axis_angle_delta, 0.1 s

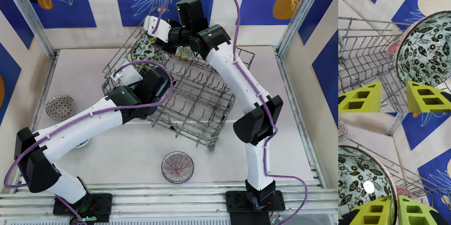R 453 44 366, 49 73 -47, 83 -22 51, 5. L 347 87 307, 90 18 -40, 40 -72 57, 24. Camera -179 -4 938, 52 0 -86, -2 -100 -1

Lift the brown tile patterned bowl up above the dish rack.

right position: 1.8 0.7 -2.0; rotation: -0.22 -0.62 0.75 6.7; gripper: 0.0
left position: -1.9 4.4 -0.8; rotation: 0.07 0.95 0.32 6.6; gripper: 2.4
